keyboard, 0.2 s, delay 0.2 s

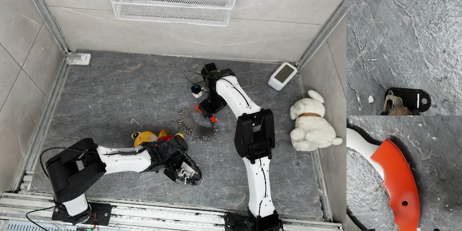R 172 887 466, 1 100 -3, 76 1 65, 52. L 72 894 219, 60 80 -7, -52 32 -79, 24. Camera 924, 1 89 46, 100 -1 0

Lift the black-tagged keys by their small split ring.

R> f4 x1 L> d1 f3 x6
